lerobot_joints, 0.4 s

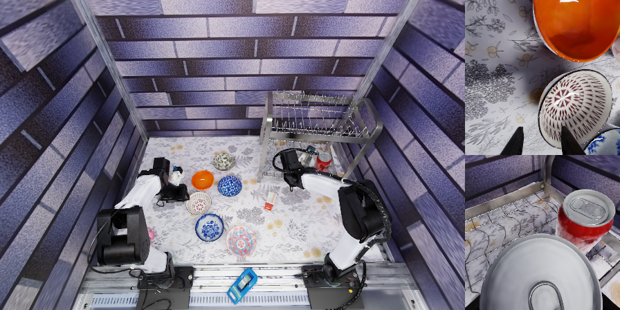R joints 22 101 60 -9 51 43, 426 -280 134, 65 -58 -49, -66 -75 0, 75. L joints 3 86 56 -50 19 6, 286 270 91, 19 -31 -93, -10 -95 30, 37. Camera -130 56 884, 64 0 -77, -1 -100 -1
{"right_j1.pos": 21.7, "right_j2.pos": 100.5, "right_j3.pos": 59.8, "right_j4.pos": -9.3, "right_j5.pos": 50.7, "right_j6.pos": 42.9, "right_grip.pos": 80, "left_j1.pos": 3.5, "left_j2.pos": 85.6, "left_j3.pos": 55.7, "left_j4.pos": -50.1, "left_j5.pos": 19.4, "left_j6.pos": 6.3, "left_grip.pos": 39}

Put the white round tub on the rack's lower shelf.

{"right_j1.pos": 20.4, "right_j2.pos": 107.0, "right_j3.pos": 64.6, "right_j4.pos": -6.4, "right_j5.pos": 45.6, "right_j6.pos": 39.0, "right_grip.pos": 36, "left_j1.pos": 2.2, "left_j2.pos": 88.5, "left_j3.pos": 52.8, "left_j4.pos": -45.7, "left_j5.pos": 18.8, "left_j6.pos": 4.8, "left_grip.pos": 40}
